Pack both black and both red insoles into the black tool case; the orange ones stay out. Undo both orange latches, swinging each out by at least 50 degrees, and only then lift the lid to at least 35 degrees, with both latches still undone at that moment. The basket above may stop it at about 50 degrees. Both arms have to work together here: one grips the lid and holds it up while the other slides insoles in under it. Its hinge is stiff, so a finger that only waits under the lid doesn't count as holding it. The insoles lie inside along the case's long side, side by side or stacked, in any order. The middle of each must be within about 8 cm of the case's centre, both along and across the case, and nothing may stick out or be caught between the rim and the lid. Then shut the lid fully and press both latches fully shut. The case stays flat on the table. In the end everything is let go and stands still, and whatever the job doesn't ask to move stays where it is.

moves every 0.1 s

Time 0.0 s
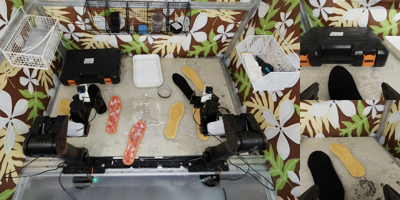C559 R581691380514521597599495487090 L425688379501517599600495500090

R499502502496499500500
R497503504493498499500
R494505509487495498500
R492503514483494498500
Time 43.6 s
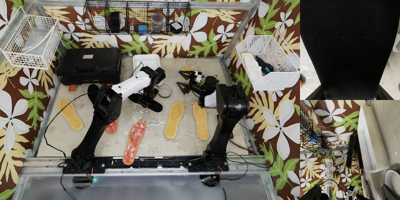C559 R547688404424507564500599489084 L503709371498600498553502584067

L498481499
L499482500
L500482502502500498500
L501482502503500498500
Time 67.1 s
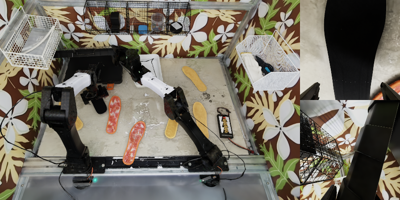C559 R451662433431499572470591472040 L428710377491599510587503549088

R500497499 L498491509505500500500
R500497499 L499493505504500500500
R501497500 L500494503503500499500
R500497499 L501494502
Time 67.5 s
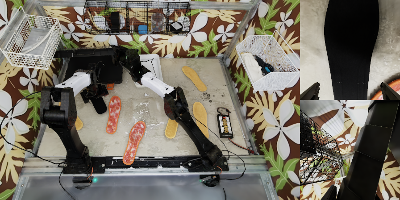C559 R451662433431499572470591472040 L428708378491599513588501548088

R500497500 L501497500
R500497499
R501496500
R500496500
R500496500
R500496499
R500496500
R501496500
R501496500
R500496499
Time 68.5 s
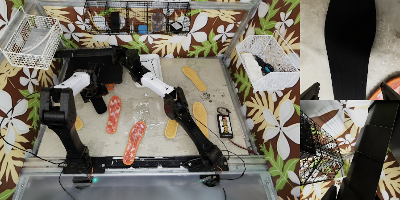C559 R452663433431498572469591472040 L428707379492599514588501548088

R500496499
R500496499
R501495500
R500495500
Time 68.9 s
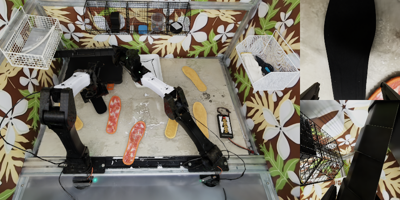C559 R452663433431498572469591472040 L428707379492599514588500548088

R501495500
R500495499 L499508498500498501500
R500495499 L498515497500497501500
R500495500 L498519498500497500500
R501495500 L498518501500497501500
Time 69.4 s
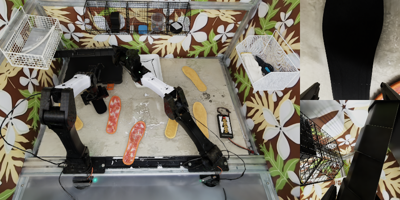C559 R452663433431498572469591472040 L428711377492599514588501548088

R501495500 L499517504
R500495499 L499520503
R500495499 L498523501
R501495500 L498524500498498501500
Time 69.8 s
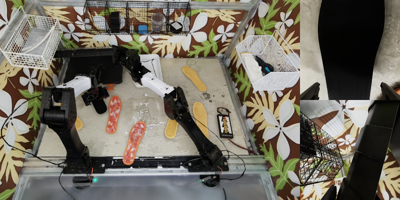C559 R452663433431498572469591472040 L428714378492598515587499549088

R501495500 L498519500
R500495499 L498514501
R500495499 L498511500498498501495
R500495499 L498511499498498501495
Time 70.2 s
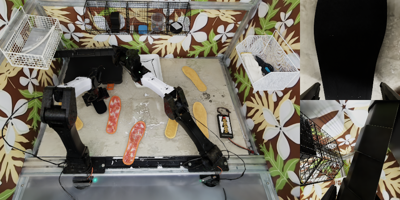C559 R452663433431498572469591472040 L428715378492598516587499549085

R500496500 L498511498497498501495
R500496500 L498511498497498501495
R500496500 L498510498497498501495
R500496500 L498506499499499501495
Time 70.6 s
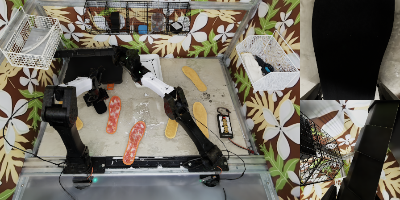C559 R452663433431498572469591472040 L428717378491599515587500550078

R500496500 L499504500499499501495
R500496500 L499504500499500500495
R501496500 L499504499499500500495
R500496500 L500504499499500500495
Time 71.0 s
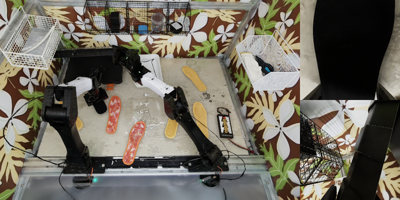C559 R452663433431498572469591472040 L428717378491598515586500550071

R500496500 L500504498499500500495
R500496500 L500503498499500500495
R501496500 L500500490499500500495
R501496500 L501498482498500500495
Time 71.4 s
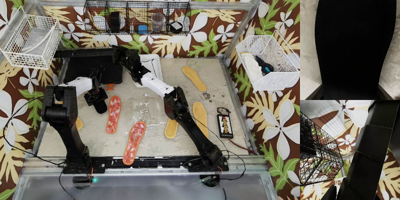C559 R452663433431498572469591472040 L427717378491598516586500551067

R500496499 L501491472498500500495
R500496499 L501484464498500500495
R500496500 L502473468497500500508
R500496500 L502462481
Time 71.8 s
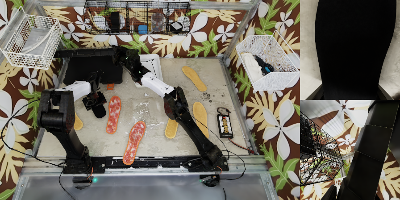C559 R452663433431498572469591472040 L427716370490599512586502552066

R500496500 L502457494
R500496500 L502456501503501499500
R500496500 L503463502504501499500
R500496500 L503472500503501499500
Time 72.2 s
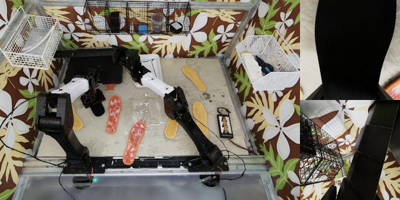C559 R452663433431498572469591472040 L427709369490599511585503552066

R500496500 L503478499503501499500
R500496500 L503480500504501499500
R500496500 L503479503505501499500
R500496500 L503479504505501499500
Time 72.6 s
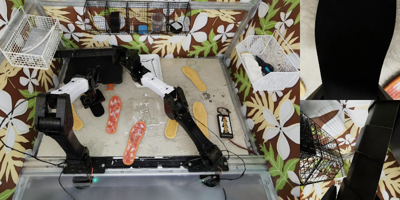C559 R452663433431498572469591473040 L426708368490599510585503552066

R501497500 L503482504505501499500
R501498500 L503488503504501499500
R500498500 L503496501
R500498499 L502500499
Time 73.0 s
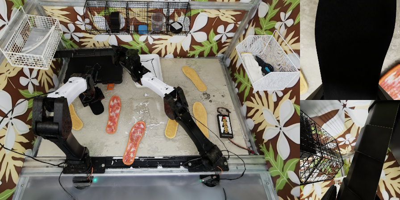C559 R452663433431498572469591473040 L427703369490598515586500552066

R500498499 L501502499
R501498500 L501502500
R500498500
R500498500
R500498500
R501498500
R500497500
R500498500
R500498500
R501498500 L499496503504494497500
R500498500 L498490506508489495500
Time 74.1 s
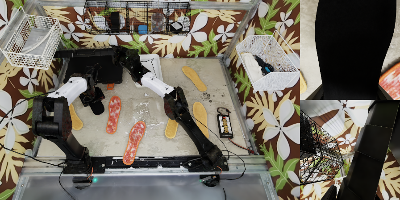C559 R452663433431498572469591473040 L428703370491598515585499552066

R500498500 L497485509513484493500
R500498500 L497480511516481491500
R500498500 L495480515517479490500
R500498500 L494481518517478490500
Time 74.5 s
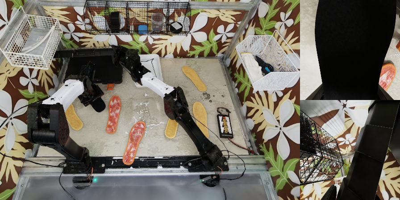C559 R452663433431498572469591473040 L428698372495596528576485564066

R500498500 L495486517517478490500
R500498500 L495489516518478490500
R500498500 L494490515518477490500
R500498500 L494489518519477490500
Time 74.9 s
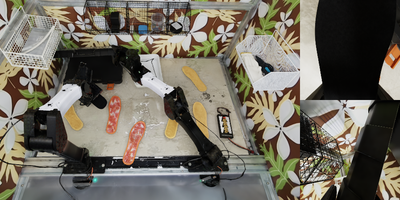C559 R452663433431498572469591473040 L427696374497592540560470574066

R500498500 L493489520520477490500
R500498500 L492488521521477490500
R500498500 L491488522521477491500
R500497500 L489486525522476491500
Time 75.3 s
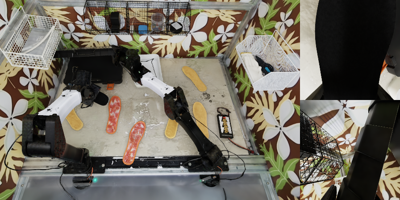C559 R452663433431498572469591473040 L427696377496585552541454578066

R500498500 L489486527522476491500
R501497500 L490485528522476491500
R500497500 L491485531522476492500
R500498500 L490485532522476492500
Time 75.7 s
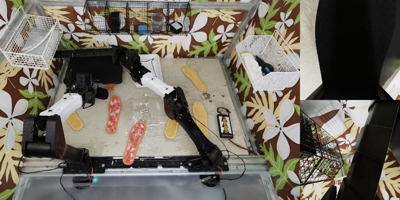C559 R452663433431498572469591473040 L425694384490576565520438576066

R500498499 L492488541519480493500
R500498500 L491494547515484495500
R500498500 L491496546512488496500
R500498500 L492489551512491498500
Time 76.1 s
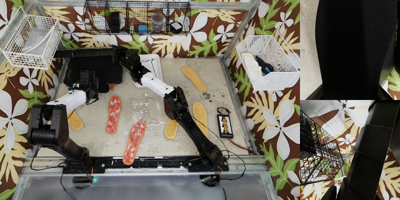C559 R452663433431498572469591473040 L424696394485571569507431572066

R500498500 L493485554512492498500
R500498500 L493487557510493499500
R500498500 L493490541508494499500
R500498500 L493494538506495500500
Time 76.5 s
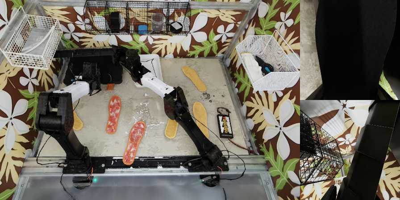C559 R452663433431498572469591473040 L424694408484567573503427568066

R500498500 L492495540506495500500
R500498500 L492496542506495500500
R500498500 L492499541505495500500
R501498500 L491500539505494500500
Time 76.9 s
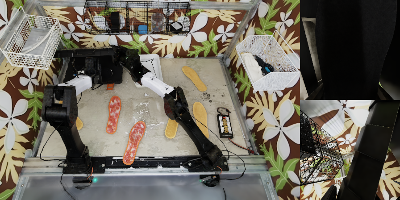C559 R452663433431498572469591473040 L425694419484565575501425566066

R500498500 L490502538504494500500
R500498500 L490507534503495500500
R500498500 L490507522502496501500
R500497500 L489510518501496501500
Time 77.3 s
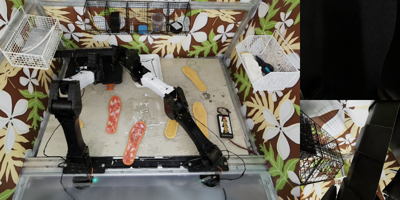C559 R452663433431498572469591473040 L425696428483563575499423564066

R500498500 L488510516501496501500
R501497500 L488510518502496501500
R501497500 L488508515502497501500
R500498500 L488507513502497501500
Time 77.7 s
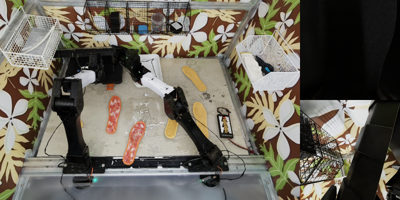C559 R452663433431498572469591473040 L425699430483564575499424565066

R500498499 L488504514503497501500
R500497499 L489503516503497501500
R500498500 L490504516503497501500
R500497500 L489505515503497501500
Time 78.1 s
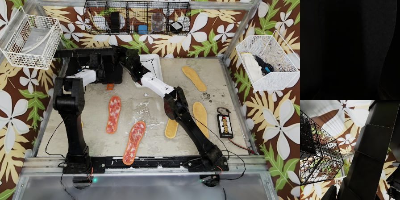C559 R452663433431498572469591473040 L425701433483564575499424565066

R500498500 L489505512503497501500
R500498500 L489503510503497501500
R500498500 L489500510503497501500
R500497500 L489500509503497501514
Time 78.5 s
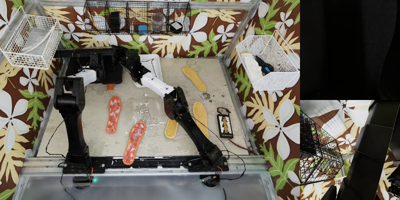C559 R452663433431498572469591473040 L425701434483564575499424565069

R500497500 L489500509503497501512
R500498500 L489502507502497501507
R500498500 L490506504
R500497500 L493505502
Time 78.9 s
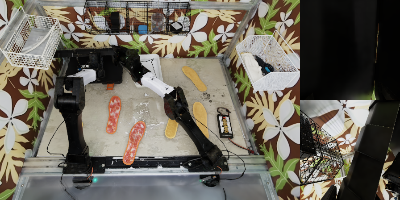C559 R452663433431498572469591473040 L423701436481562576498422563079

R500498500 L495504500
R500498500 L496504498
R500498500 L497504498
R500497500 L497504498
R500498500 L497504498
R500498500 L497504498
R500498500 L498503498
R500498500 L498503498
R500497500 L498503498
R500498500 L498503498
R500498499 L498503497
R500498499 L498503498
R500498500 L499498492
R501498500 L499493487
R500498500 L499486474498501501500
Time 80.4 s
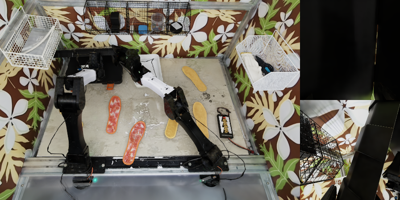C559 R452662433431498572469591472040 L423701436481561577498421562078

R500498499 L500478460497502501500
R500498499 L501476450496505502500
R500498500 L508477450496509502500
R500498500 L513479456497511502500
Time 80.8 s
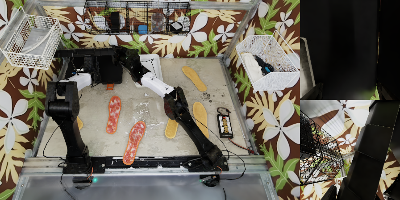C559 R452662433431498572469591472040 L419697421478565573501426567078

R500498500 L516482456497513501500
R500498500 L518477459499515500500
R500497500 L519477456499516500500
R500497499 L519475471502514499500
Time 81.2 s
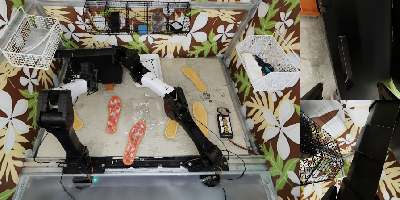C559 R452662433431498572469591472040 L419697406481571568510433573078

R500497499 L521474473503514499500
R500498499 L523477471503515499500
R500498500 L524480463502516499500
R500498500 L527481463500520500500
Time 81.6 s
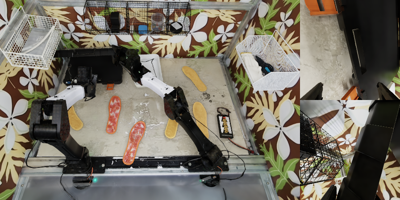C559 R452662433431498572469591472040 L421696394485574566519437575078

R500498500 L529482466499523501500
R500498500 L531486472497526502500
R500498500 L531490476495528503500
R500498500 L532493480494529503500
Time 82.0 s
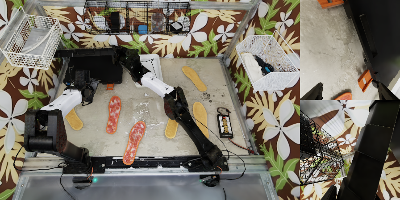C559 R452662433431498572469591472040 L424696385493580560536446576078

R500498500 L532494480493530504500
R500498500 L533492482494531503500
R500498500 L533489483495531503500
R500498500 L536487485496531503500
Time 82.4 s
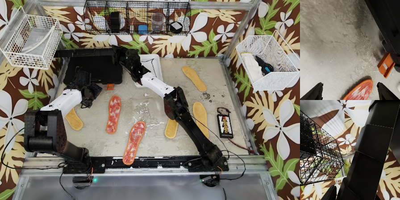C559 R452662433431498572469591472040 L428700377500588547557461572078

R500498500 L537487485496530503500
R500498500 L538489484496530502500
R500498500 L536491483495529502500
R500498500 L535494482494529502500
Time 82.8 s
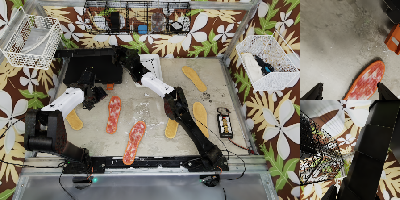C559 R452662433431498572469591472040 L434701371505593537576473559078

R500497500 L535495482493529502500
R500498500 L534498482492529502500
R500498500 L533500481492528503500
R500498500 L533500480492527502500
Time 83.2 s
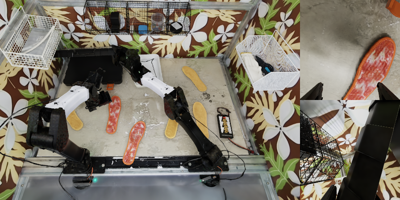C559 R452662433431498572469591472040 L440704364505597523590486540078

R500498500 L533500479492527502500
R500498500 L531499480492527503500
R500498500 L529499482493525503500
L524497487495519501500
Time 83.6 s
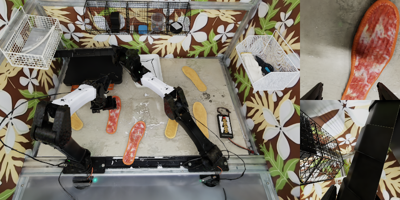C559 R452662433431498572469591473040 L446707358503599510598495518078

R500498500 L521496489496516500500
R501498500 L520496491497514499500
R500498500 L521496492498513499500
R500498500 L520496492498512499500
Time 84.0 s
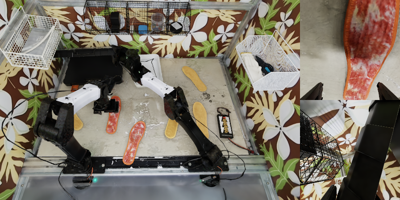C559 R452662433431498572469591473040 L448708354500600503600500506078

R500498500 L519495494499510498500
R500498500 L518494495500509498500
R500498500 L519494495500509498500
R500498500 L519495495499509498500
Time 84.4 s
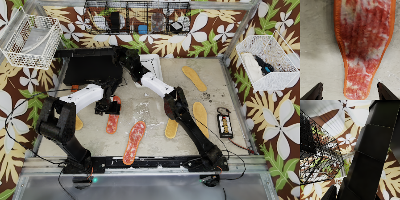C559 R452662433431498572469591473040 L450709352497600500600503498078

R500498500 L518495497500507497500
R500498500 L516494499501505496500
R500498500 L514493500502503496500
R501498500 L514493500502503495500
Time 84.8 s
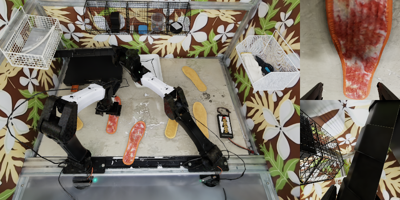C559 R452662433431498572469591473040 L450709351496600498600504495078

L515493500502502495500
L515493500502502495500
L514493501502502495500
R500498499 L510493502502500496500
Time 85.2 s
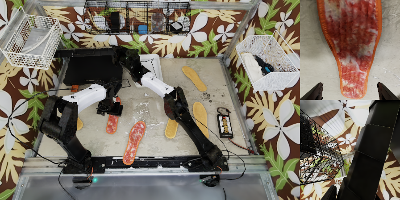C559 R452662433431498572469591473040 L453709351497600498600503492078

L506494501502499497500
L504496501
L502496501
L501498501
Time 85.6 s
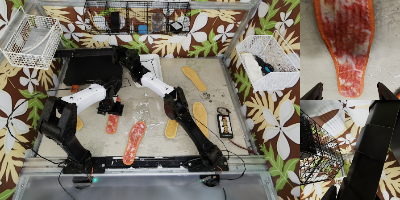C559 R452662433431498572469591473040 L454708352499600499600501492078

hold
hold
hold
hold
